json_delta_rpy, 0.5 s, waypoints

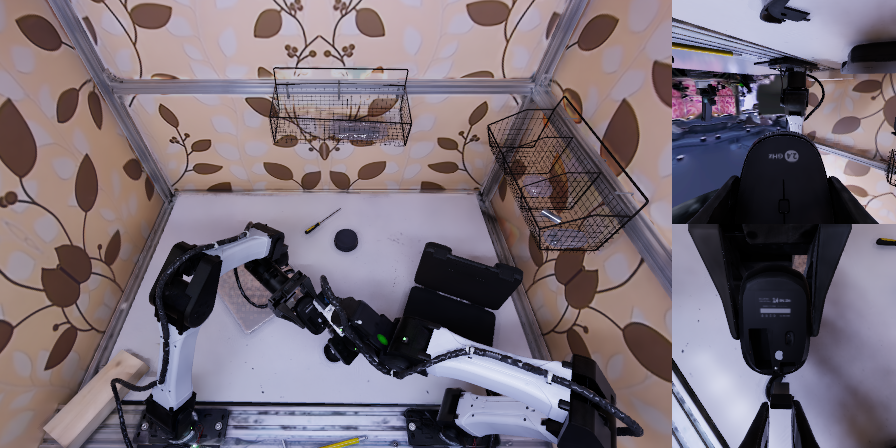R 167 -42 159, 45 49 -75, 74 -67 0, 13. L 213 17 144, -61 -75 -26, 78 -63 -1, 58. Camera -127 -54 893, 63 1 -77, 0 -100 -1

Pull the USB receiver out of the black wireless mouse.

{"right": {"position": {"x": 55.5, "y": 39.4, "z": -96.3}, "rotation": {"roll": 5.4, "pitch": -5.0, "yaw": -6.6}, "grip": 0.09}, "left": {"position": {"x": 97.0, "y": 89.6, "z": 8.4}, "rotation": {"roll": -1.0, "pitch": -0.8, "yaw": 21.4}, "grip": 0.18}}
